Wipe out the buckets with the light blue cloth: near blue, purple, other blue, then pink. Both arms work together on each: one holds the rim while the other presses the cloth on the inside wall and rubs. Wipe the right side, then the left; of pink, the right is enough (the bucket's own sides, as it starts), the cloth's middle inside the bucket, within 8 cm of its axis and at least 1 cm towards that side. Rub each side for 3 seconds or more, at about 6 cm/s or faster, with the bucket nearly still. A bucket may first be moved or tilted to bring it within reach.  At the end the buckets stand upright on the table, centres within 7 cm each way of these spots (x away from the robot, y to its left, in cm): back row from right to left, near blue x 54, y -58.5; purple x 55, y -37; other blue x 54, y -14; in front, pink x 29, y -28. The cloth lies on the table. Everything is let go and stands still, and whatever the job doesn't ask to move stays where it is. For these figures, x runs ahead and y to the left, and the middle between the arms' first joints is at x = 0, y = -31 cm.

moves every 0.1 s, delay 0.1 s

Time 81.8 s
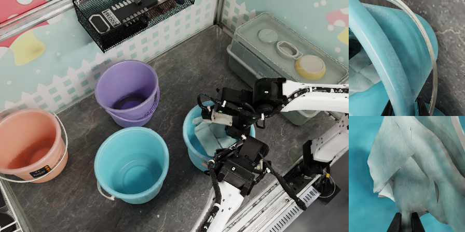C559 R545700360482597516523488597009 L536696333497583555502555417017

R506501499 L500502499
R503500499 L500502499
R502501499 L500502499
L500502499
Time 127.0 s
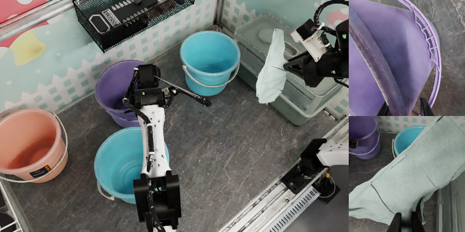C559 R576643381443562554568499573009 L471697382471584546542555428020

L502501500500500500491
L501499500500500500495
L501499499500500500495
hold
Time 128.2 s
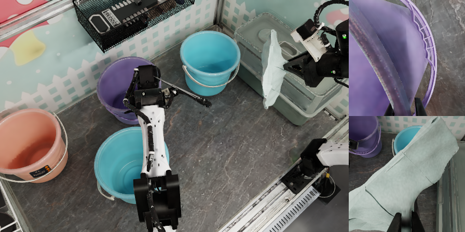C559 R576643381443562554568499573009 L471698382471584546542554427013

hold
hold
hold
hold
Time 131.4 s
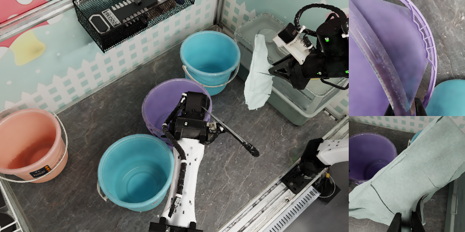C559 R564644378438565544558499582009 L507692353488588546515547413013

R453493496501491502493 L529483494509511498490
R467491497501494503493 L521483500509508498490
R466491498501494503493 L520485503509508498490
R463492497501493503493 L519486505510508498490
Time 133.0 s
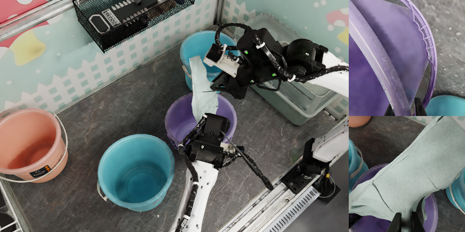C559 R528661375435572523534501594009 L520698344498587550499550413013

R496534495499497496493 L506497510505502499490
R496532495499497496493 L506498510505502499490
R497537496498498492493 L505498509505502499490
R497541497497499489493 L505499508504502499490
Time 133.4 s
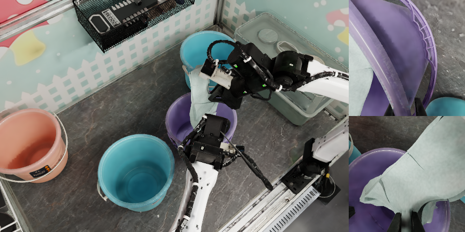C559 R528673374440577521534501594009 L520698345498586552499552414013

R496535497498499489493 L505499507503502499490
R501539498497501485493 L504499507503502499490
R507541500497504481493 L504499507502502499490
R515543502497508476493 L504499507502502499490
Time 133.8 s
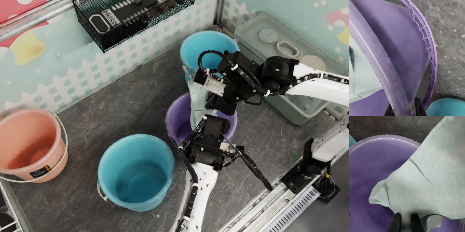C559 R526683373446583517532501595009 L520698345499585553498553415013

R522541505497512472493 L504499506
R527534507499514471493 L503499505
R530529509501514472493 L502499504
R530524507502512475493 L500499502
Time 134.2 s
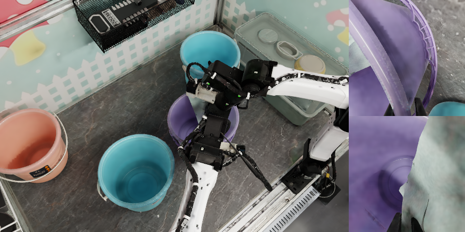C559 R527692372463592514536500593009 L521698346500584554497554416013

R531523507502511476493 L499499501
R530521507502510478493 L497499500
R530520507502509478493 L497499500
R531519507503509479493 L496499499
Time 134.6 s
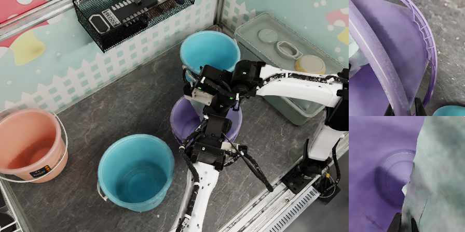C559 R528696372475596515543497590009 L523698347503584554496554416013

R532519507503508478493 L496499499
R535519507502508477493 L496499499
R537520507502508476493 L496499499
R538519506502507477493 L496499499
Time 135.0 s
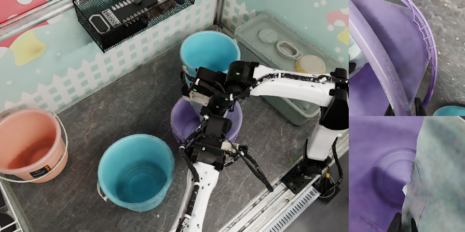C559 R528698373480597516546495589009 L523698347503584554496554416013

R538516505502506478493 L496499499
R538514505502505479493 L496499500
R537513505502504480493 L495499500
R537514505502504480493 L495499500
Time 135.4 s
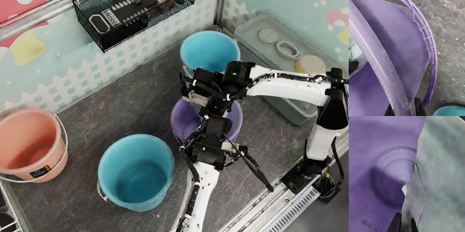C559 R528700373484597516548494587009 L524698347503584554496554416013

R537513505502504480493 L496499500
R536512504502504481493 L496499500
R536511504502504482493 L496499500
R536511504502503482493 L496499500
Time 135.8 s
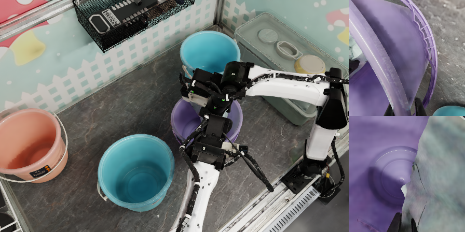C559 R528700373485598516549493587009 L524698347503584554496554416013

R535511503502503482493 L496499500
R535511503502503482493 L496499500
R522508509500502487493 L496499500
R507504514498502492493 L496499500
R498502517497501495493 L495499500
R503490516498501496493 L496499500
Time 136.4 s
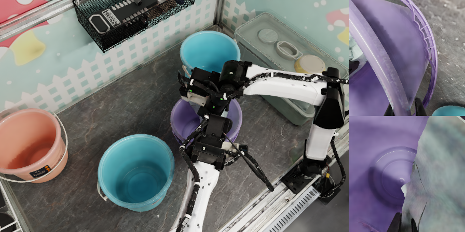C559 R527700374485598514549495587009 L523698347502584554497554416013

R512479512500501495493
R523476499501501493493 L502500499
R530479488502501493493 L502502497
R529497478501501492493 L502502497
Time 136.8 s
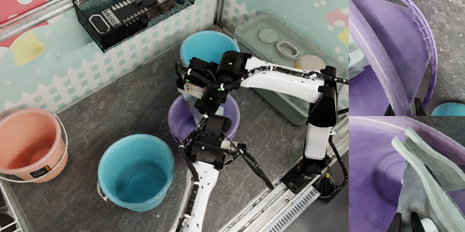C559 R524695376483598512550498587009 L522697347500584554498554416013

R527506471502501492493 L502501499
R522519481502502493493 L503500501
R514527493502502495493 L503500502
R506523511501502498493 L503499502
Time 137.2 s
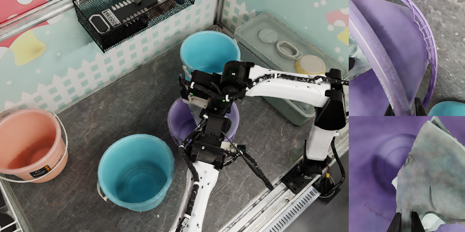C559 R529699369488598513549495587009 L522698346500585553498553415013

R502514524 L503500502
R500497530 L503499502
R499489530501500496493 L502500501
R506478517501499494493
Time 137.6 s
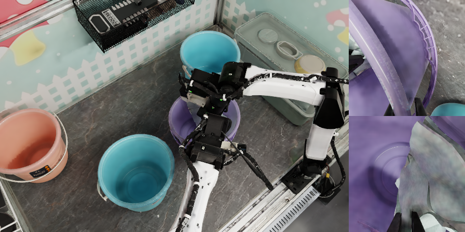C559 R527702375485598513552496586009 L522697347501584554497554416013

R515471504500498494493 L500501498
R521476489501498495493 L501503496
R523482479501499496493 L501503495
R519497473501499497493 L501502496
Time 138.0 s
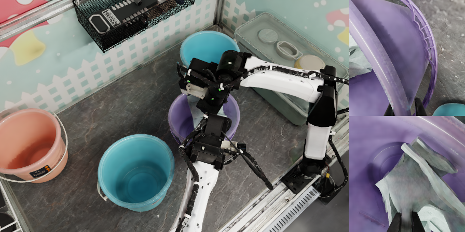C559 R527696377488598513551495586009 L522697348500583556497556417013

R514508471 L502501498
R509520484 L502499499
R505527498
R501520514
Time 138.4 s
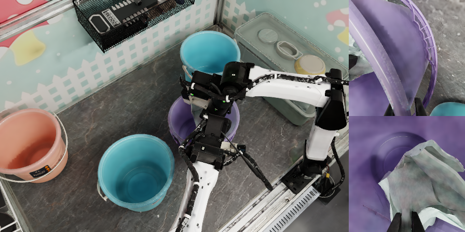C559 R529699370488598514550494587009 L522698347500584554497554416013

R499510525
R498495526
R496484522499498497493
R504472507500497497493
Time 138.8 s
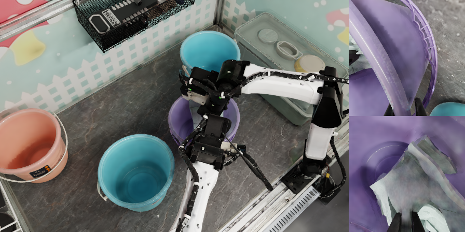C559 R528703376488598514553494585009 L522698347500584554497554416013

R512467499501497498493
R517477486502498498493 L502502497
R518485475 L502502497
R513498473 L501501498
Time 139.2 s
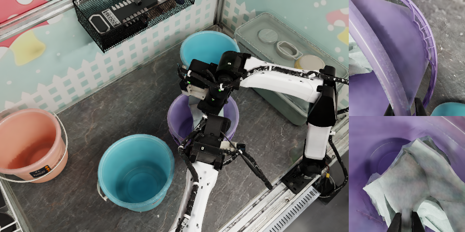C559 R529696375489599512551495586009 L522698347500584554498554416013

R509512475
R506522492 L500499502
R504527506 L500499503
R499514519 L500499503
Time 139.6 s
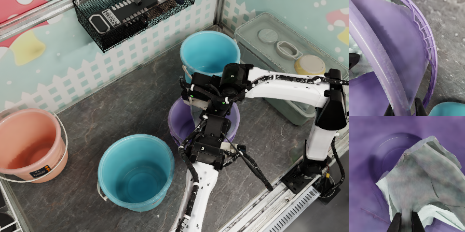C559 R530699369489598514550494586009 L522698346501585553497553416013

R497504528 L500499503
R497489524 L500499502
R498477516499497497493 L500499502
R507470503500497498493
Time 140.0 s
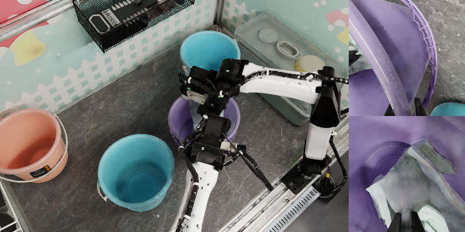C559 R528701376489599513552494585009 L522697347500584555497555416013

R515468493501498498493 L501502499
R518483481501498498493 L501503497
R516490472 L501503497
R512503474 L500502499
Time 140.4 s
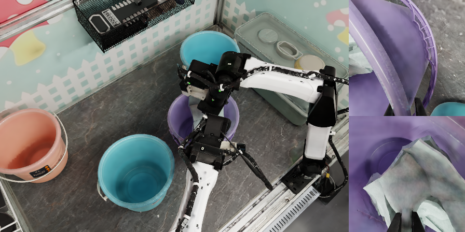C559 R529696375490599512551495586009 L522698347501584554498554416013

R507517480 L500499502
R504524499 L499499503
R502524512 L499499503
R498508523 L500499502
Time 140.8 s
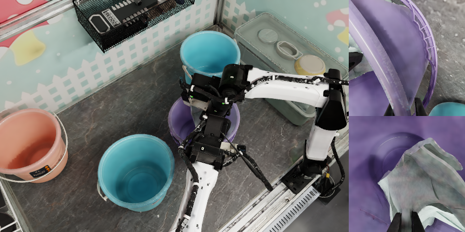C559 R529701370488598513550494586009 L522698346501585553497553416013

R495499529 L500499502
R498485520500498497493 L500499502
R502473511500497497493
R511469498501497498493
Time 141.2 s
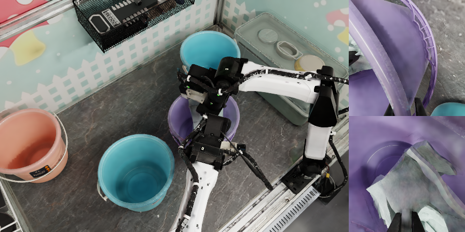C559 R528701377489599513552495585009 L522697347500583555498555417013

R517472488 L501502497
R511489487502492500493 L501503497
R503496488502485503493 L501502497
R496504491503480505493
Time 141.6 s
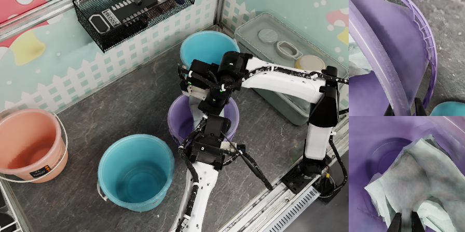C559 R529696375489599512550495586009 L522697347500584555497555416013

R489509492502476506493 L500499503
R491505492501481505493 L500499503
R490503491501481505493 L500499502
R489501491500481506493 L501499502
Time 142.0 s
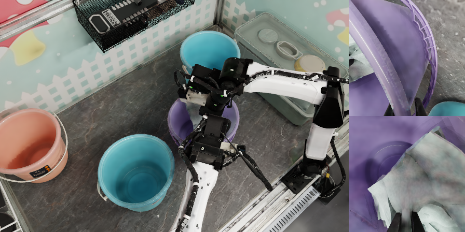C559 R527700374484598512536495593009 L522698346500585553497553416013

R489502490500481506493 L501499502
R492499491500485505493 L501499502
R492498490500486506493 L500499502
R492497490500487506493 L500499502
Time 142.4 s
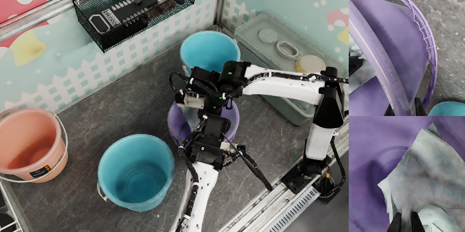C559 R525702374480598510524495597009 L522698346500585553497553416013

R492498490499487506493 L500499502
R491497490499487506493 L500499502
R491498490499486506493 L500499502
R493496490499488505493 L500499502
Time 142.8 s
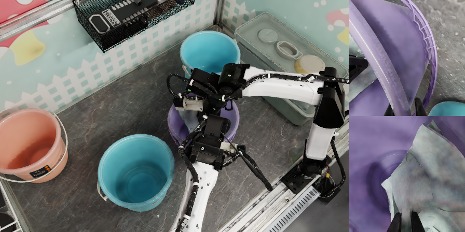C559 R523705373477597509514494599009 L522698346500585553497553416013

R494495491499491505493 L501499502
R496493492499494504493 L501499502
R497493492499495504493 L500499502
R497493492498496504493 L500499502
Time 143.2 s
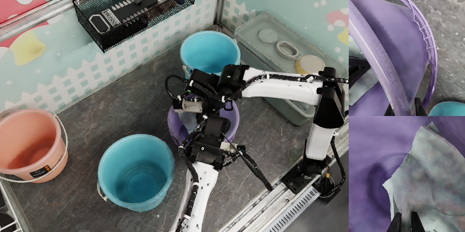C559 R522705373475597508509494599009 L522698346500584553497553416013

R498493492498496503493 L500499502
R498493493499496503493
R499494494499497502493
R500497497
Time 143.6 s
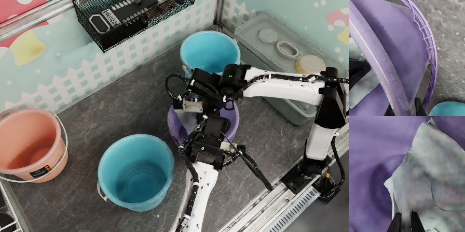C559 R521704372473596506507495600009 L522698346500584554497554416013

hold
hold
hold
hold
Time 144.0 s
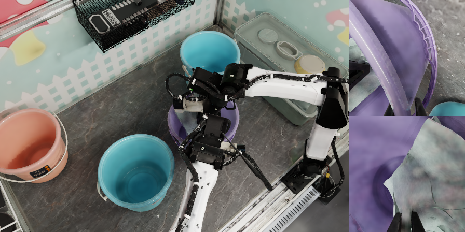C559 R521703371472596506506496600009 L522698347500584554497554416013

R499501499500499501493
R498501498501497502493
R494500497502493504493
R490497496503491507493
